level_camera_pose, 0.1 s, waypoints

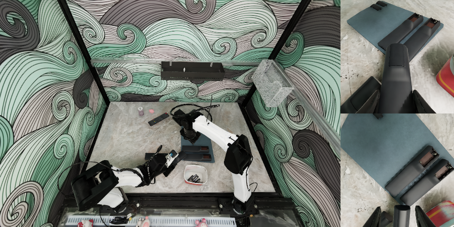R 137 765 447, 18 97 17, 71 -1 -70, 48. L 29 843 335, 61 58 54, 63 5 -77, 44. Camera 901, 1 77 64, 100 -2 0
R534691362518597517571499430048 L507711334561558554563505423044

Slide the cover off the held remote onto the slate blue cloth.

R533694360519596518570499429050 L509703337562547562570501429000
